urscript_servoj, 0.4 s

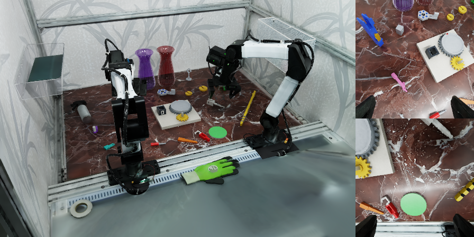R joints 40 75 65 -68 2 48, 197 -149 151, 16 10 -98, -14 -98 -12, 94. L joints -3 52 55 -53 18 12, 249 236 218, 58 -35 -73, -41 -90 10, 94. Camera -805 397 861, 76 -26 -60, -32 -95 0
servoj([0.6951, 1.3149, 1.1287, -1.1885, 0.0274, 0.8437]) # right
rq_move(0) # right
servoj([-0.0523, 0.9153, 0.9546, -0.9170, 0.3207, 0.2133]) # left
rq_move(0) # left

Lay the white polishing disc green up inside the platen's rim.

servoj([0.8876, 1.3913, 1.0102, -1.1245, 0.0025, 1.2852]) # right
servoj([0.0102, 0.8072, 0.7868, -0.6957, 0.4925, 0.3133]) # left
